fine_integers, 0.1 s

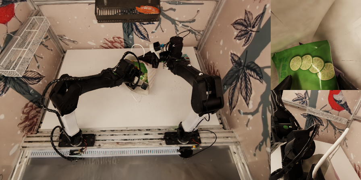R 348 -72 308, -3 100 -1, 97 4 25, 2. L 346 -70 126, 42 -60 -68, -56 41 -71, 74. Camera -182 -43 855, 52 0 -85, -2 -100 -2
34777,-7158,30829,-10564,-14199,-13642,195,34635,-7009,12640,-11145,25126,-11786,7387

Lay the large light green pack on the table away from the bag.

34778,-7158,30830,-10567,-14201,-13623,32,35381,-6950,16579,-10776,23072,-13090,7374
